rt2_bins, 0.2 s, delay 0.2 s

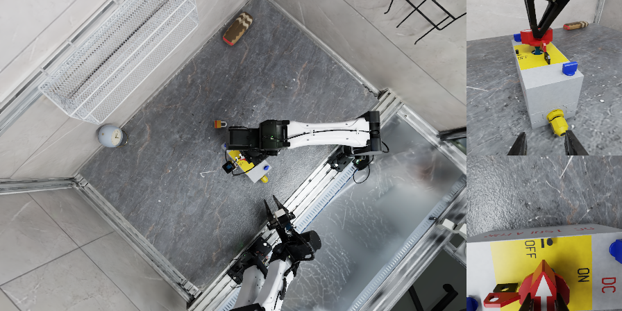R 297 14 149, 3 24 -97, 99 -15 0, 18. L 119 78 115, 91 -35 -20, -36 -93 -1, 32. Camera 289 91 928, 5 -5 -100, -73 -68 0

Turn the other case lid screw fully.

0 127 127 125 128 127 128 255 128 128 128 128 128 128 170
